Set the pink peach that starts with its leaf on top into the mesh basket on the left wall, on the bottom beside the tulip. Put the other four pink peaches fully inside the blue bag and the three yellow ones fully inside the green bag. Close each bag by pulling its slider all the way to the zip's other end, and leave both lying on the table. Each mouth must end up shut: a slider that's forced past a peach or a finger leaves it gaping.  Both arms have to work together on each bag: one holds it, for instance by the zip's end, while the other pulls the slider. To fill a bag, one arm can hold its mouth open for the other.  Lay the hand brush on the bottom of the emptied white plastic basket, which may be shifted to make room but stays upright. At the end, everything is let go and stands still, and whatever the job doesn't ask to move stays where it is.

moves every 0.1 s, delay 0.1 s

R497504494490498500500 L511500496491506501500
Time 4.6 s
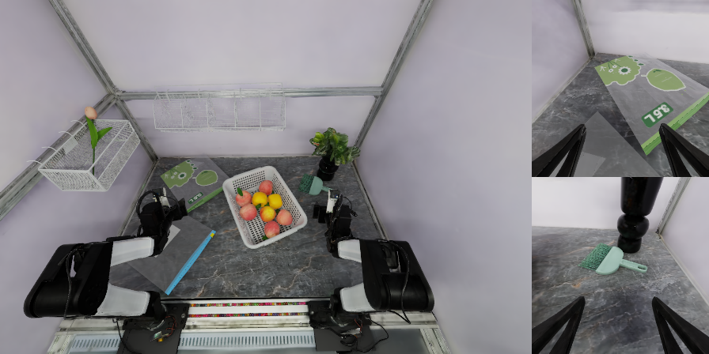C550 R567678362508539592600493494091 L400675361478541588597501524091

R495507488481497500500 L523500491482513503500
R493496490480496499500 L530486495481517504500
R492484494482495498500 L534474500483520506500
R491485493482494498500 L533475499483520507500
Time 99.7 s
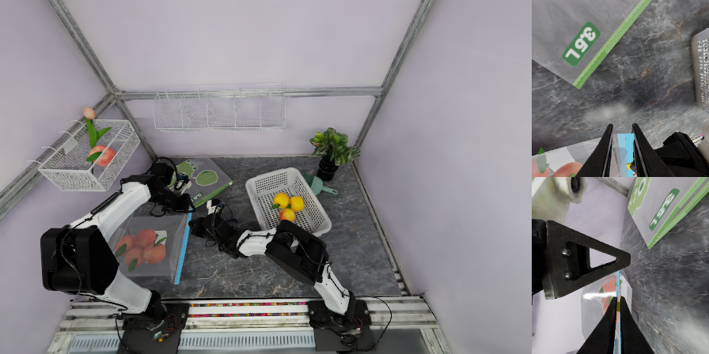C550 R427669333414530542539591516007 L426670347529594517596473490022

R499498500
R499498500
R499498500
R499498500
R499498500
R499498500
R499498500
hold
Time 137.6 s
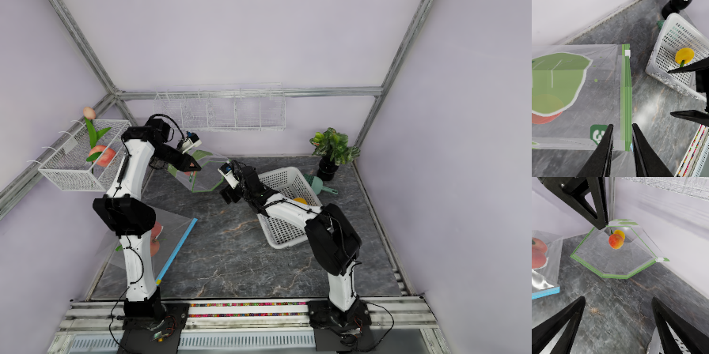C550 R465655369434548558560486579090 L431645382552582524570475433021

R560506468489484467500
R559496469491483469500
R559489469492483470500
R560487470493483471500
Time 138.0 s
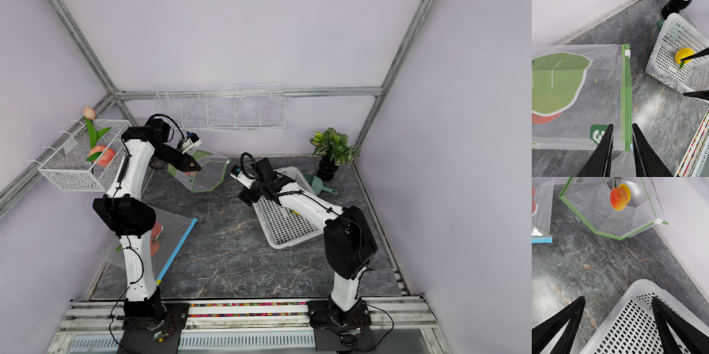C550 R484658366448572545544477587090 L431645382552582524570475433021

R561489470493483471500
R566493470494483471500
R570494471494484471500
R576496470495485472500
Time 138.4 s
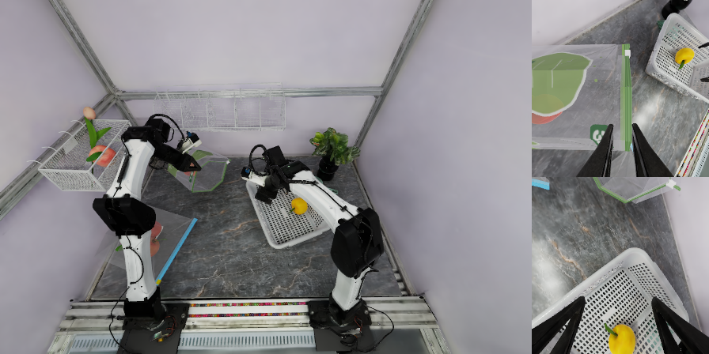C550 R502657362463586535525473593090 L431645382552582524570475433021

R579496471495486473500
R582497473497486474500
R582499475498486475500
R570510480499487479500
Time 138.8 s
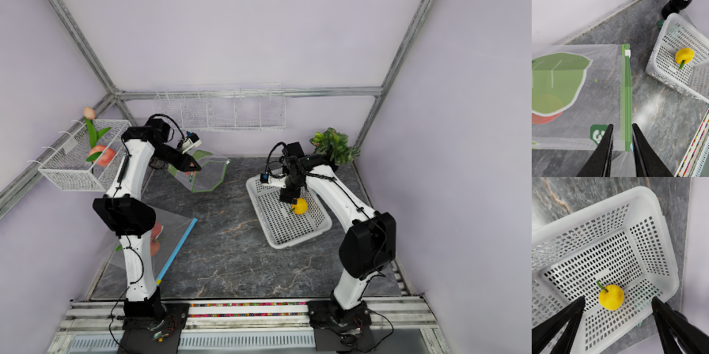C550 R526656360482593531509470595090 L431645382552582524570475433021

R557518485499488482500
R534535486496490487500
R517547487494492492500
R505534489495494495500
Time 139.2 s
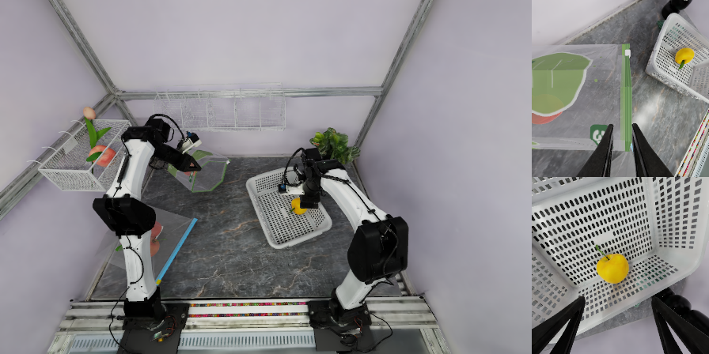C550 R541666357493596526498473596090 L431645382552582524570475433021

R502518493497496497500
R501505496
R501502493
R502502491
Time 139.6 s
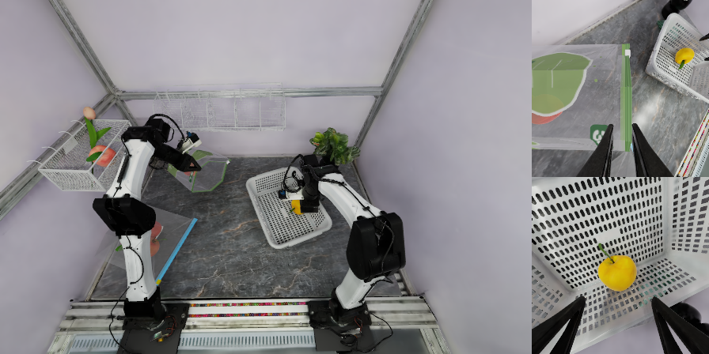C550 R541670358493596526495474596090 L431645382552582524570475433021

R502503490497499499500
R502503490497499499500
R502502490
R501499494
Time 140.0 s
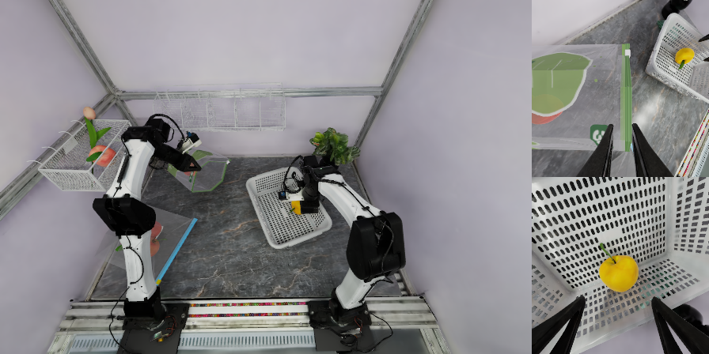C550 R541672356494597524494475597090 L431645382552582524570475433021

R500497496
R500495498
R500495498
R499496499
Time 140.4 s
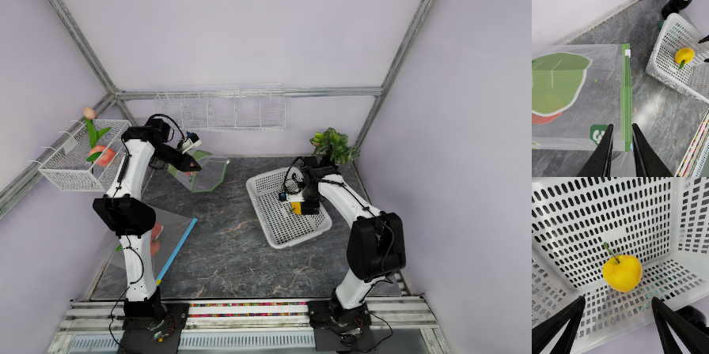C550 R542671355494597524494476597090 L431645382552582524570475433021

hold
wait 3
R496511510502500501500
R492522520504501501500
R492533522503501501500
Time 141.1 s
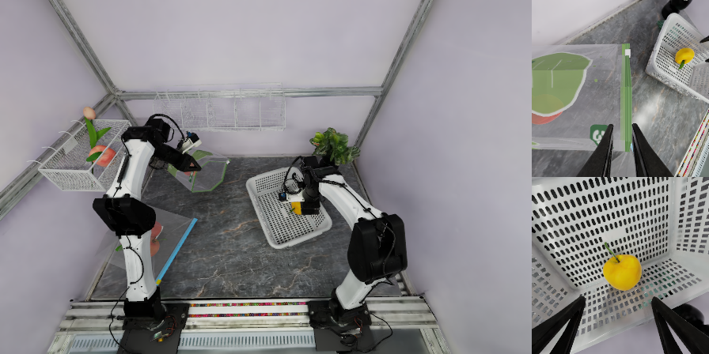C550 R541671356494597525493474596090 L431645382552582524570475433021

R492542522
R495546515499501500500
R497545510498501500500
R498532508
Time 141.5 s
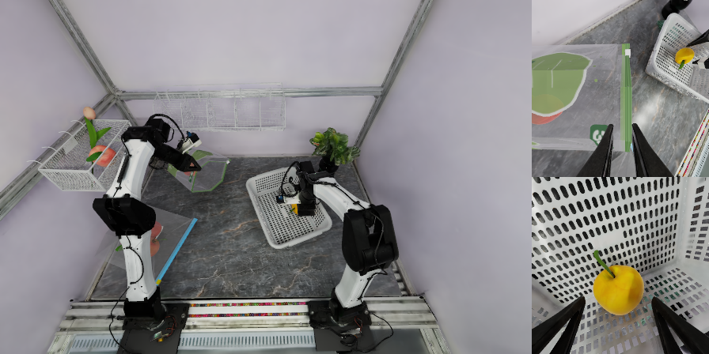C550 R540683359494597524492476597090 L431645382552582524570475433021

R498520507
R498510507500501501495
R498508506500501501495
R498509504499501501491
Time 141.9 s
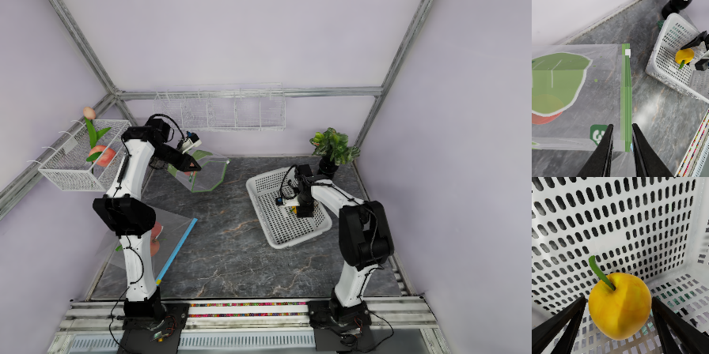C550 R540687360494597524492476597086 L431645382552582524570475433021

R499507504500501501491
R499504503500501501491
R499501502500501501491
R499501500500501501491
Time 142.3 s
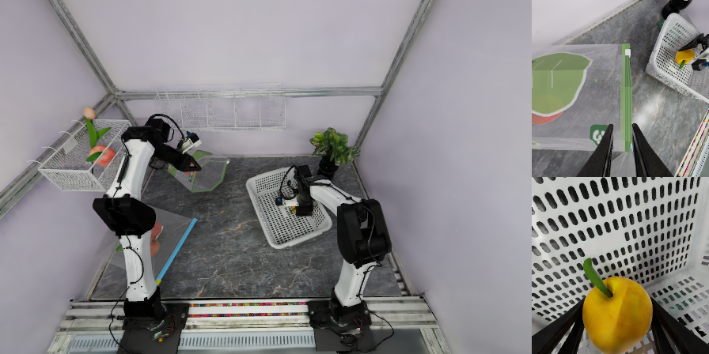C550 R539688361494597524493476597075 L431645382552582524570475433021

R499500500500500500491
R500500500500500500491
R500500500500500500495
R500500500500500500495
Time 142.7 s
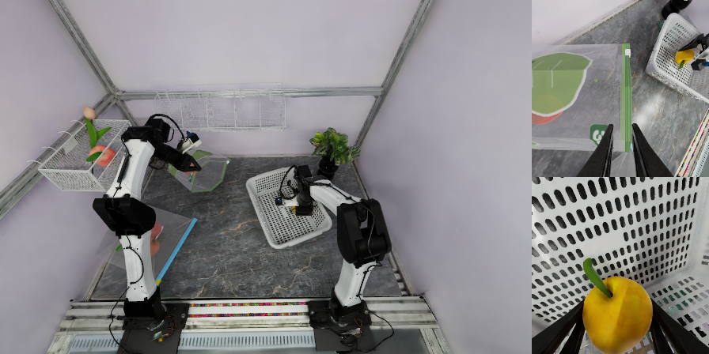C550 R539688361494597524494476597073 L431645382552582524570475433021

R500500500500500500495
R500500500500500500506
hold
hold
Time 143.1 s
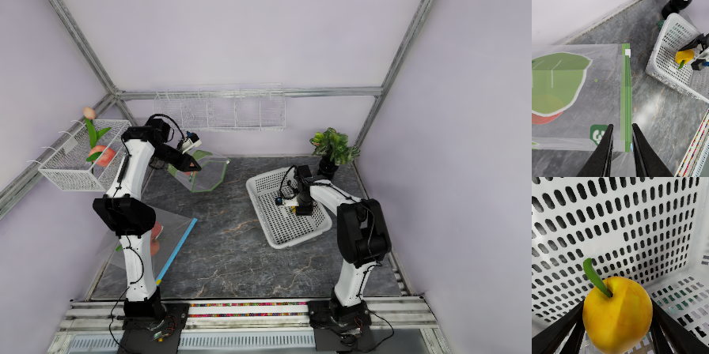C550 R539688361494597524494476597073 L431645382552582524570475433021

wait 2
R503476486495500499500
R506452472491500498500
R503426476495500500500
R499409483501500503500
R487414492506501509500
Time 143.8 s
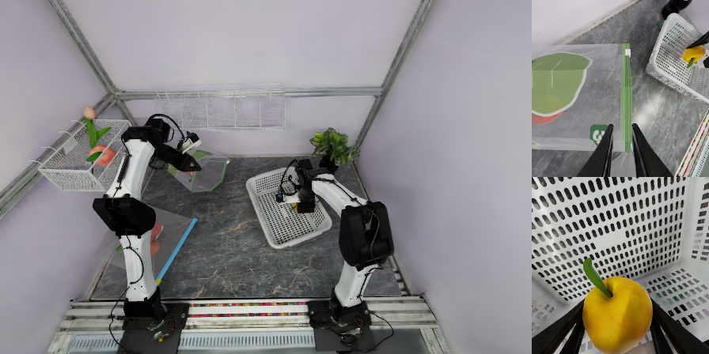C550 R539672359494597522494478597073 L431645382552582524570475433021

R476428497508502514500
R462455497506504520500
R452472499506506524500
R444479502507508528500
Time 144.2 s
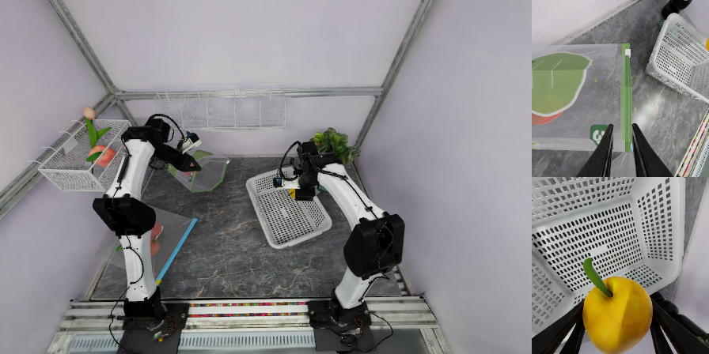C550 R530657361480594529501470595073 L431645382552582524570475433021

R441479507509510531500
R440476510511511533500
R439473513512512534500
R439470515513513535500
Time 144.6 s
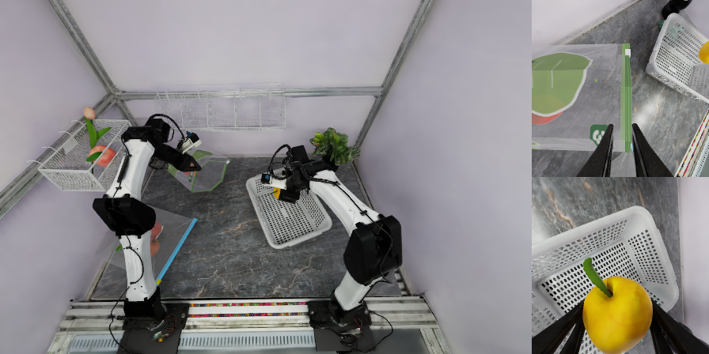C550 R512657361460584536519469593073 L431645382552582524570475433021

R438466516514513536500
R440464517514514537500
R440461517515514538500
R442459517515514538500
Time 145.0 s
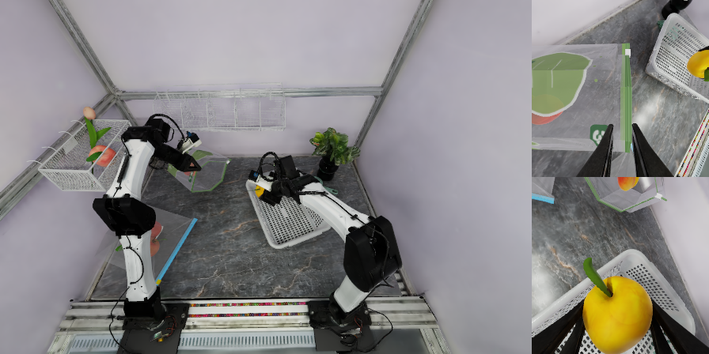C550 R494658363443568547539472588073 L431645382552582524570475433021

R443457517515515539500
R445460517514515538500
R447468518511516537500
R449481517507515534500
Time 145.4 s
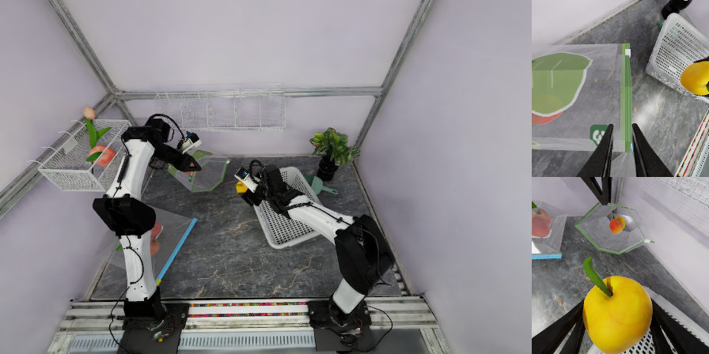C550 R474653364430543557555481581073 L431645382552582524570475433021

R452487517505514531500
R457491523505512526500
R461492531505511522500
R464487540506510518500
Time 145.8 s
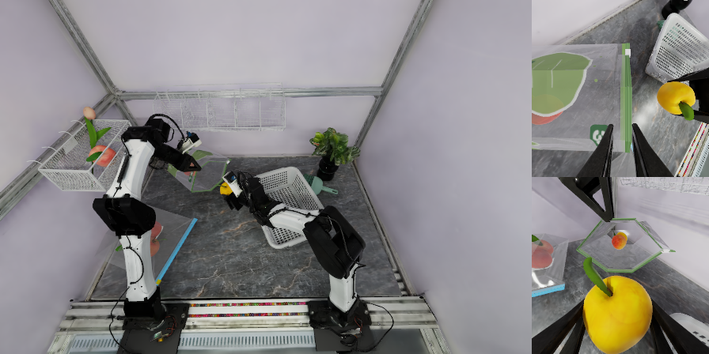C550 R458662367428532562564495577073 L431645382552582524570475433021

R467483543507509515500
R470482540507507512500
R472486536506505508500
R474491533505504506500
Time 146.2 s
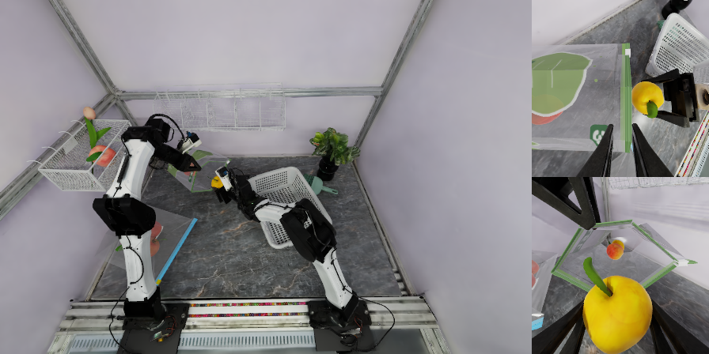C550 R447663379429524566568500574073 L431645382552582524570475433021

R474496532504504503500
R474497532504504503500
R474498532504503503500
R483496521503503503500
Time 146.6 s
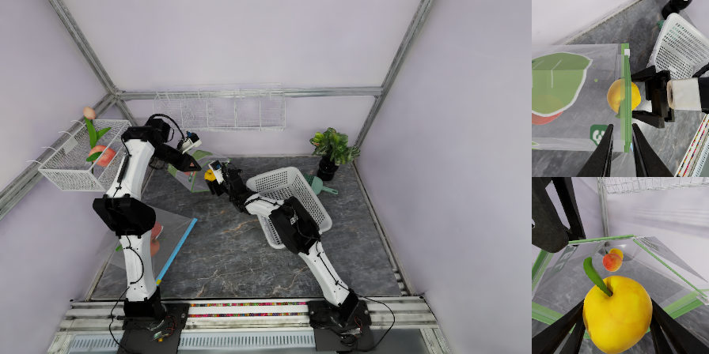C550 R438664389428520567568500573073 L431645382552582524570475433021

R493495511502503502500
R500493504502503501500
R500489504503503502500
R500489504503503502500
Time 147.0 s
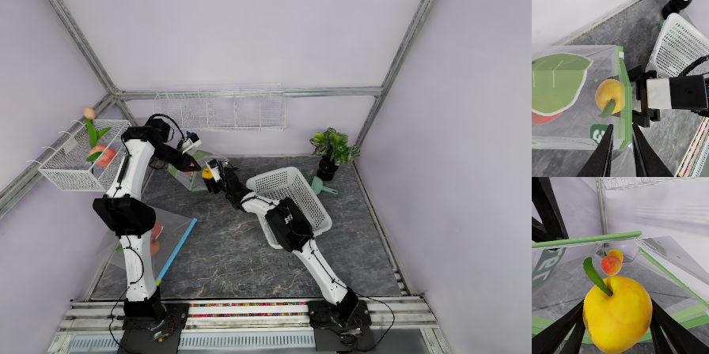C550 R436666391428520567568500573073 L431645382552582524570475433021

R500488504503503502500
R500489504503503502500
R500491503502502502500
R501494502
